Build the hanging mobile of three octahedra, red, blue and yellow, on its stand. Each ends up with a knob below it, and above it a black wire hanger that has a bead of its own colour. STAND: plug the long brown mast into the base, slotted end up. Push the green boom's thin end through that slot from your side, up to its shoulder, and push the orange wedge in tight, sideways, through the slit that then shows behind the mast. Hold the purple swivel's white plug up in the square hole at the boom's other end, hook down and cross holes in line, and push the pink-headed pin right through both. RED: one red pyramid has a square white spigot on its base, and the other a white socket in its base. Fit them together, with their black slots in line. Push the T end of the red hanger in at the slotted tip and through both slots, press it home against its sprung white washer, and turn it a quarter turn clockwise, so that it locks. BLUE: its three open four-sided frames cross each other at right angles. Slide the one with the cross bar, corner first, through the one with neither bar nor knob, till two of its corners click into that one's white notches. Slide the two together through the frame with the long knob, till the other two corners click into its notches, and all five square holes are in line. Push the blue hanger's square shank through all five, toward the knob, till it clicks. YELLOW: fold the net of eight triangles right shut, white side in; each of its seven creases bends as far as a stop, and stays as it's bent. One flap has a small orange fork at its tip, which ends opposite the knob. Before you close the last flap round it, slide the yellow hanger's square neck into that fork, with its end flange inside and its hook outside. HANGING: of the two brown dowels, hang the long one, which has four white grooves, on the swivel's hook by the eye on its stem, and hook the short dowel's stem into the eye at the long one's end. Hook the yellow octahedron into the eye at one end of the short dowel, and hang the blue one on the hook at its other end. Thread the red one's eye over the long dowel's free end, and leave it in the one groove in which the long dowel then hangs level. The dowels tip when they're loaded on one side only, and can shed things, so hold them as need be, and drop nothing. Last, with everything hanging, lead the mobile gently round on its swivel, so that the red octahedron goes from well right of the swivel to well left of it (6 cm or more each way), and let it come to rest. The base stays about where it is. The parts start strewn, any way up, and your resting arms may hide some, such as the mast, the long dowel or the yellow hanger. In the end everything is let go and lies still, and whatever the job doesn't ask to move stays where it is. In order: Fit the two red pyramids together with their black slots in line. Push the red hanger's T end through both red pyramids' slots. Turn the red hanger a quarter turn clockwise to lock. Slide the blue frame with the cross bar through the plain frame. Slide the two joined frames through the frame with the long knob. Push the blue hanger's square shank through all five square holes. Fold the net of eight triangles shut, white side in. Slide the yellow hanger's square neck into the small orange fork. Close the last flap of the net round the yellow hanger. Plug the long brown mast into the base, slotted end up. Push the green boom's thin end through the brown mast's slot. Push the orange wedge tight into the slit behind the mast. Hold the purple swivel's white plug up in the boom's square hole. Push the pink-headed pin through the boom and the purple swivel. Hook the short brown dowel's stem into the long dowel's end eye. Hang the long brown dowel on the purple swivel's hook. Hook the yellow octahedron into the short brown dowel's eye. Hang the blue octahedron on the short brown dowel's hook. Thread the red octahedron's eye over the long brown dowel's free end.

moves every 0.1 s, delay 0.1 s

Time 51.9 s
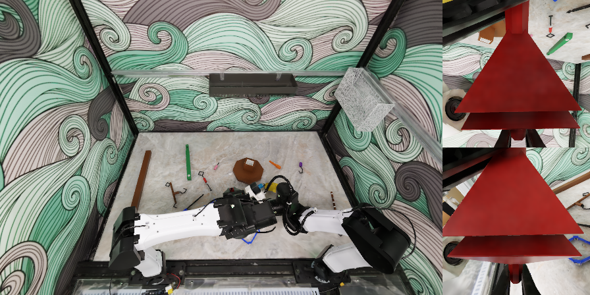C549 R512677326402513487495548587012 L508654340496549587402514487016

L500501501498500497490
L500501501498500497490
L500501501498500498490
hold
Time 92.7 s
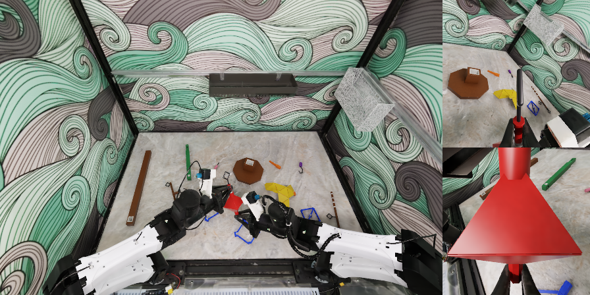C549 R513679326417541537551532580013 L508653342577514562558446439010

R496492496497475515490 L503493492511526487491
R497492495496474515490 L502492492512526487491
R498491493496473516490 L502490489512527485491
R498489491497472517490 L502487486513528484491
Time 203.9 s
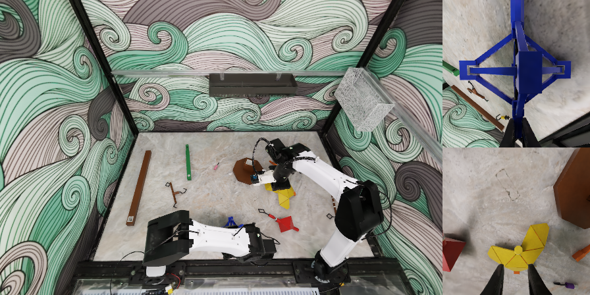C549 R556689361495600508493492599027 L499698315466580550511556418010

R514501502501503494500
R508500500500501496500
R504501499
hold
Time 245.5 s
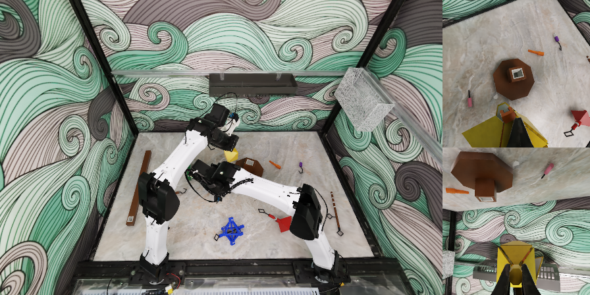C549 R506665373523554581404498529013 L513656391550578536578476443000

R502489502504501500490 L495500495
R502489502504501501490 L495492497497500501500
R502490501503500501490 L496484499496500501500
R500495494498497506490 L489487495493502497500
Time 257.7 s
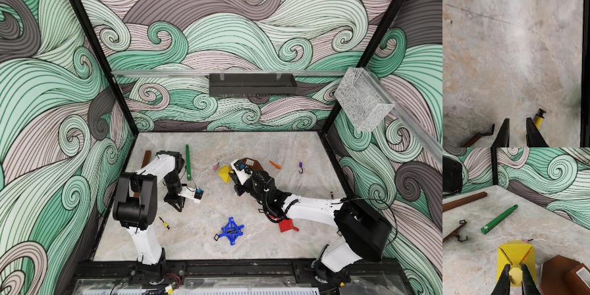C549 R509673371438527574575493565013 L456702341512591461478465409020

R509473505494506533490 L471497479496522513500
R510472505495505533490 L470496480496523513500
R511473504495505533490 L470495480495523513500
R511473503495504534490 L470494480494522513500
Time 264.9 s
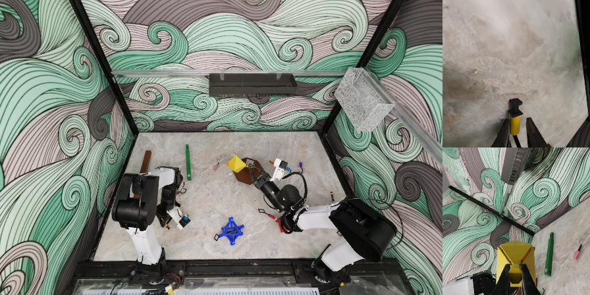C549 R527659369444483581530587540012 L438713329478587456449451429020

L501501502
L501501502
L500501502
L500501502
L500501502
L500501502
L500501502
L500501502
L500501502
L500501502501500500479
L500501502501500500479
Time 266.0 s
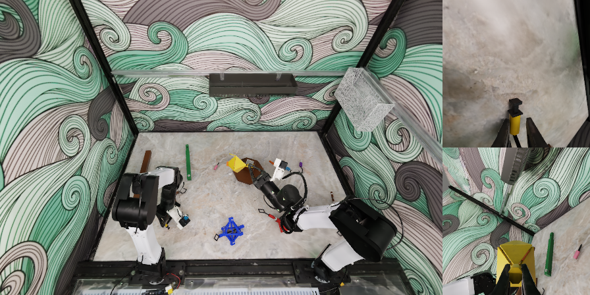C549 R527659369444483581530587540012 L438714330479587456449451429016

L501499499500500500489
L501499499500500500490
L501499500500500500490
L500499500
L500488499
L500477500
L504467502502500498490
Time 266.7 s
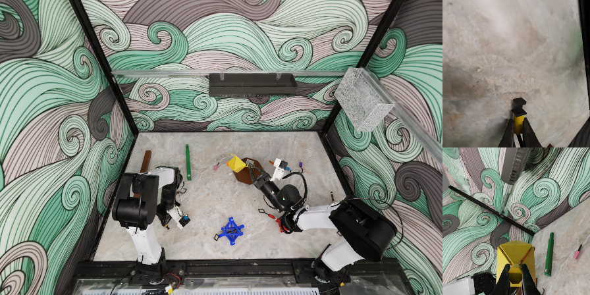C549 R527659369444483581530587540012 L438714330479587456449452429011

L507458501504500497490
L513460501508498493490
L519466503511497490490
L524472506513496487490
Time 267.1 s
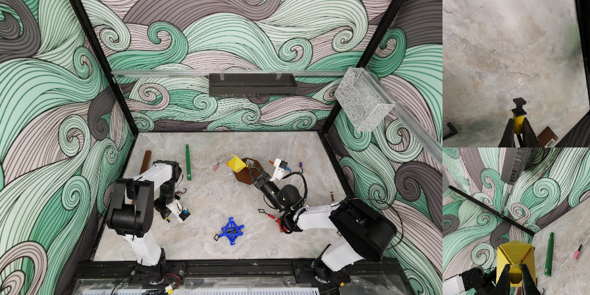C549 R527659369444483581530587540012 L440705335482592466448462424011

L527476510515496485490
L530477514518495484490
L531478518520495483490
L532478520521494483490
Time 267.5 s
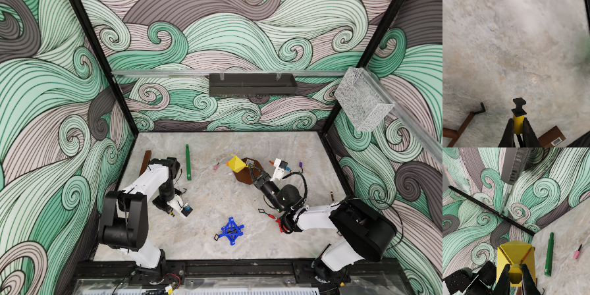C549 R527659369444483581530587540012 L446700339495598481447481417011

L532480521521494482490
L532481520521494482490
L533481520522495482490
L533480522522495481490
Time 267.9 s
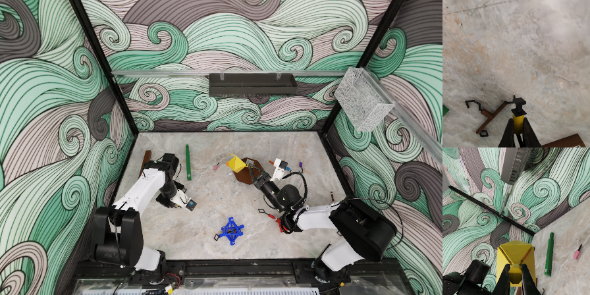C549 R527659369444483581530587540012 L453695345509600502450506414011

L534478524523495481490
L533477526524494480490
L534476527525495480490
L534474528525495480490
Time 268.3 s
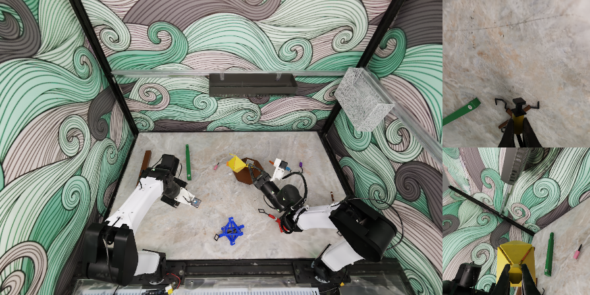C549 R527659369444483581530587540012 L460691350522595522456530415011

L534471530526495480490
L535469531527495479490
L534467532528495479490
L534464533529495478490
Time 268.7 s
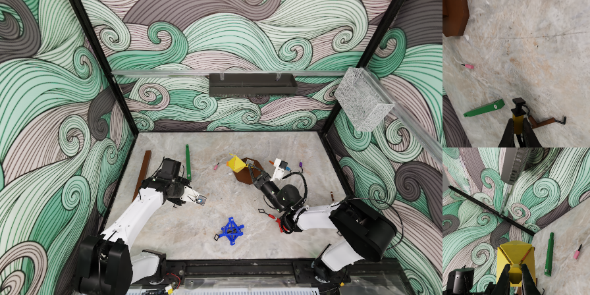C549 R527659369444483581530587540012 L468688356533585541465552422011

L533461534529495478490
L533458534530495478490
L533455535531495478490
L532452535532494478490
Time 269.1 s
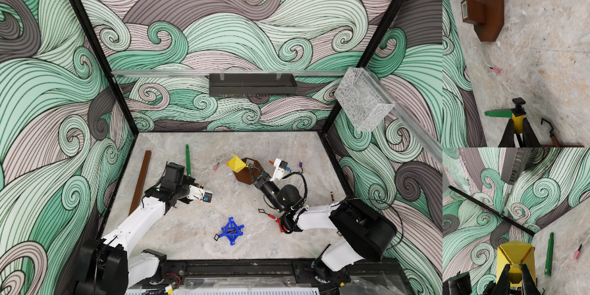C549 R527659369444483581530587540012 L475686362542570558477570432011

L530450535533493478490
L529449535533493477490
L528449534533493477490
L526445534534492476490
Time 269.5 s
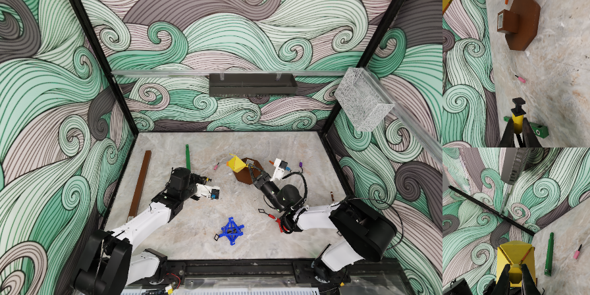C549 R527659369444483581530587540012 L484683369548550572490585448011

L524441531534493476490
L518442524530494479490
L514441519528494480490
L512443515526495481490
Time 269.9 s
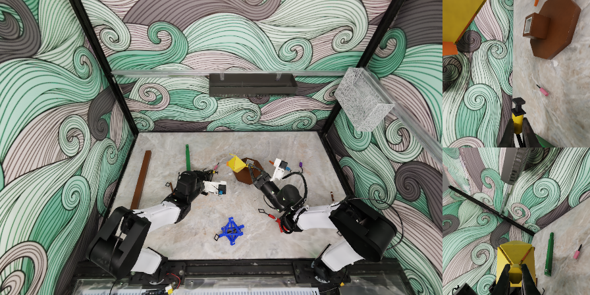C549 R527659369444483581530587540012 L490680377549530582503593465011

L512449512523496483490
L510455510520497484490
L508456508519497485490
L508456507518498486490
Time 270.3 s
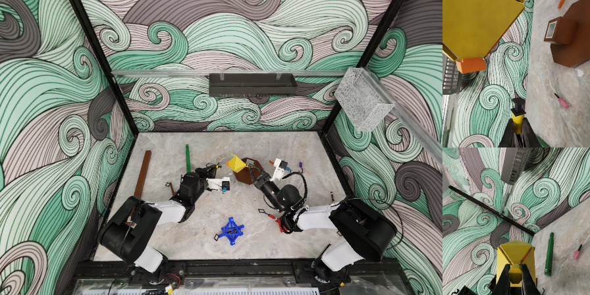C549 R527659369444483581530587540012 L494676381549515586511597476011

L508456506518498486490
L508455506517498486490
L507455505516499486490
L506456504515499487490
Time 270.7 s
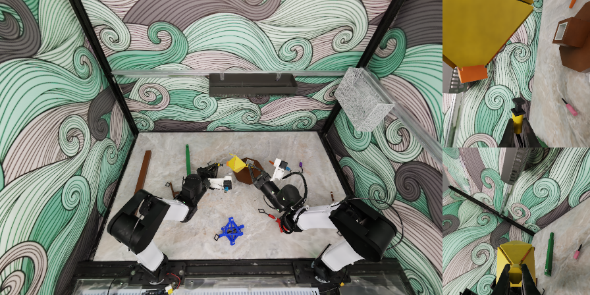C549 R527659369444483581530587540012 L495675382548508587515597483011

L504456502514499488490
L504459501512500489490
L504461501511500490490
L504463500510500490490
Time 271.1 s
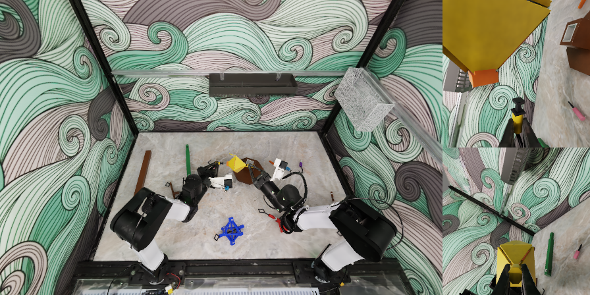C549 R527659369444483581530587540012 L496673383547504588517598486011

L503467500509500491490
L501474499508500493490
L499481499506500496490
L499487499504500498490
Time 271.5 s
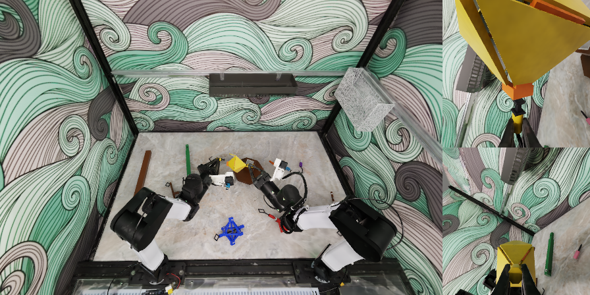C549 R527659369444483581530587540012 L497667383547496588524597492011

L500492499
L500496500
hold
L500503500
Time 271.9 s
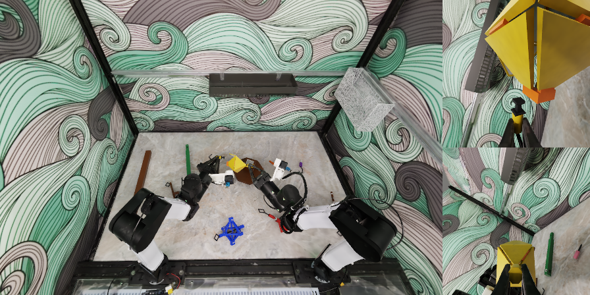C549 R527659369444483581530587540012 L497664383547492588526597496011

L500503500
L500503500
L500503500
L500503500
L500503500
L500503500
L500503500
L500503500
L505501498
L509500496
L508500496
L508498497501499500490
L506497498
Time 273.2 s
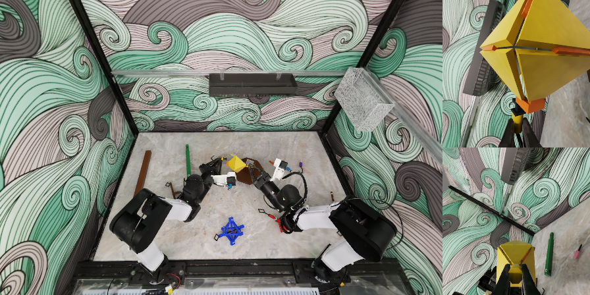C549 R527659369444483581530587540012 L499664382548493587525597494011

L507497497
L506497498501498500490
L505497497
L505498496
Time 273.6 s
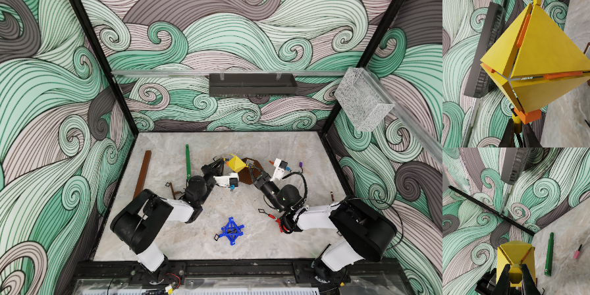C549 R527659369444483581530587540012 L501664381548492587524597495011

L504498497
L501498499
hold
hold
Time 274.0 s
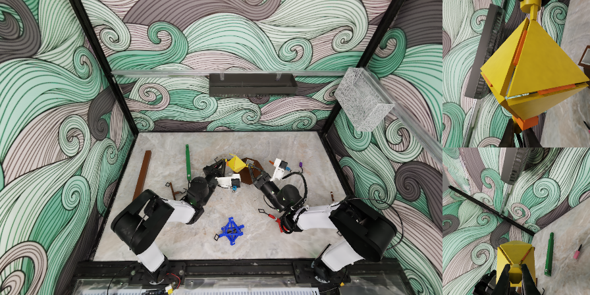C549 R527659369444483581530587540012 L503664380547492588524597495011

hold
hold
hold
hold
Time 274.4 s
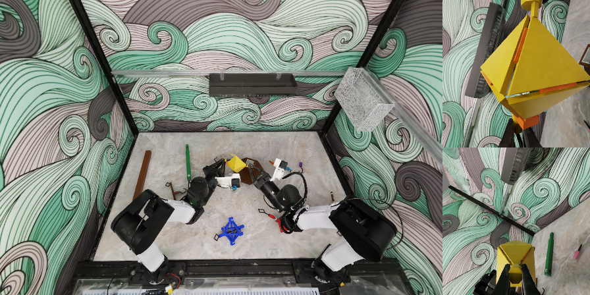C549 R527659369444483581530587540012 L502664380547492588524597496011

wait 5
L502500499
L503500498
L502500498
hold
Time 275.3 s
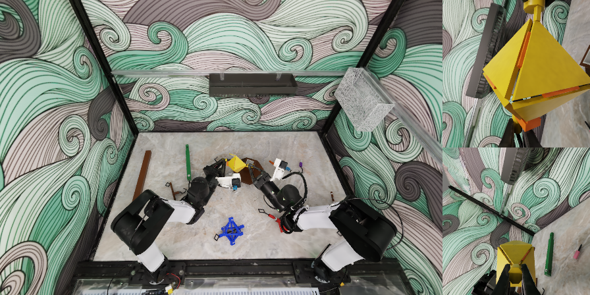C549 R527659369444483581530587540012 L503663379547492588524597496011

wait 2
L498501501501500500490
L496502502
L496502502
L498502501
L498502501
L497503501
L497503501
L497503501
L498504501
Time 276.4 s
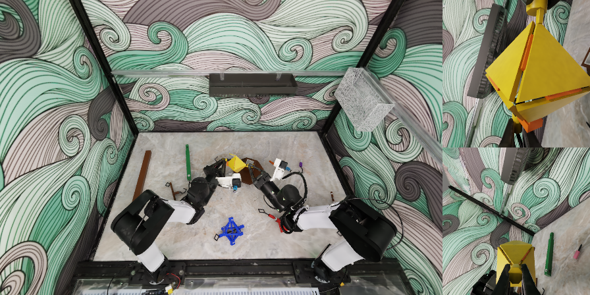C549 R527659369444483581530587540012 L503662379546491588525597497011

L499505500
L500507500
L501508499
L501507499
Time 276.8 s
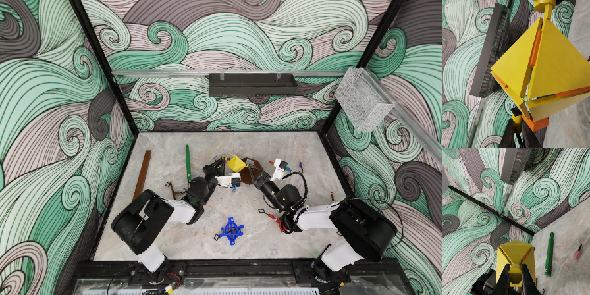C549 R527659369444483581530587540012 L502662380546489588526597498011

L500505499
L500502500
hold
hold
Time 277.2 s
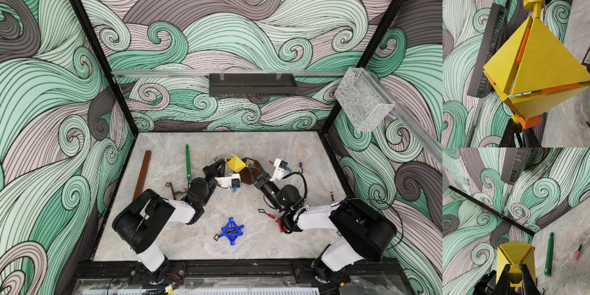C549 R527659369444483581530587540012 L502663380547491588525597497011

hold
L501501498
L501501496
L501502495
L500501495500498501490
L500499495
L501499494
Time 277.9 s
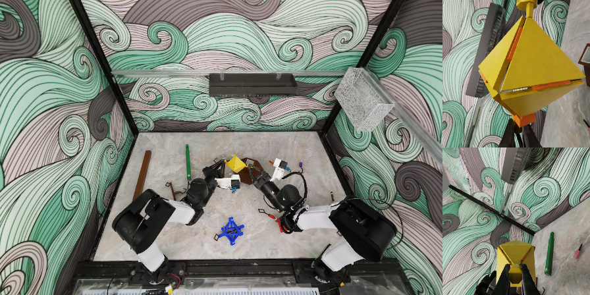C549 R527659369443483580530586540012 L502664379546491588524597497011

L501499495
L502499495
L502498496
L502498496
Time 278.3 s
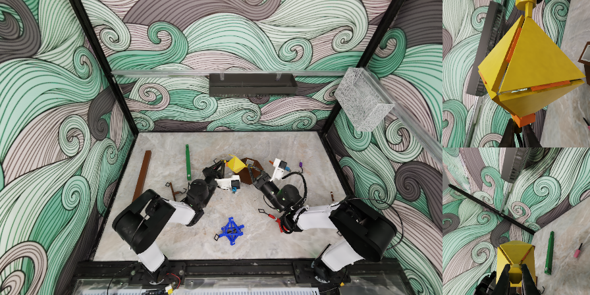C549 R527659369443483580530586540012 L502665379545491589524597497011

L502498496
L502498496
L502498497
L502498497
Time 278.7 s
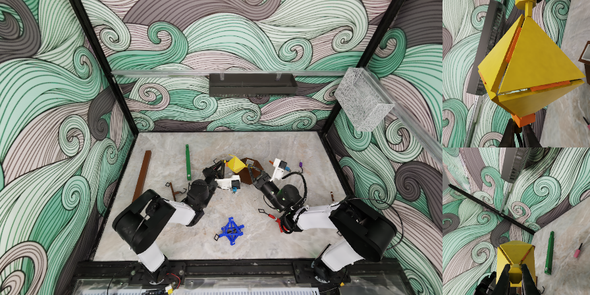C549 R527659369443483580530586540012 L502665379544491589524597498011

L502498497
L502498498
hold
hold
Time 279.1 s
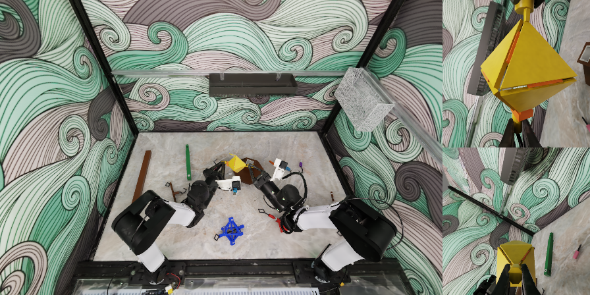C549 R528659369444483581531587539013 L502665377545492589524597497011

L500498501
L500498501
L500498501
L500498501
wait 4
L500500499499498499490
L500502497498497498490
L499502498498497498490
